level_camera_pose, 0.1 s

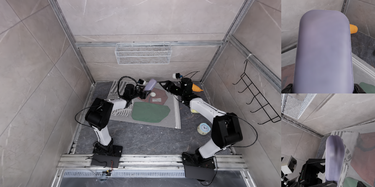R 155 621 571, -70 24 67, 53 80 27, 66. L 42 697 592, 79 23 57, 61 -13 -78, 61. Camera 884, -1 78 62, 100 1 0
R539655393430524567553580527066 L510674398579523557561487422061

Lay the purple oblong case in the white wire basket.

R537655394430523567553580527066 L510671397578519559562488422021
